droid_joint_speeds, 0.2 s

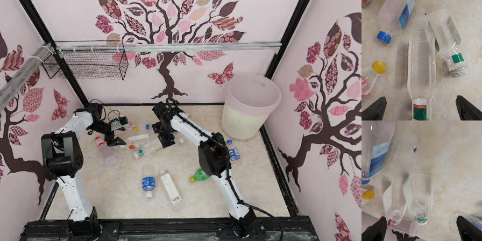R joints 37 136 125 -63 -12 98, 400 44 105, 10 34 -93, -85 -46 -26, 89. L joints 6 120 96 -61 38 82, 425 245 106, 12 -59 -80, -98 -22 1, 89. Camera -115 -58 887, 63 -1 -77, -2 -100 -1

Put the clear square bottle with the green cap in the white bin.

[0.01, -0.01, -0.03, 0.01, 0.00, 0.00, 0.00, 0.00, 0.00, 0.00, 0.00, 0.00, 0.00, 0.00]
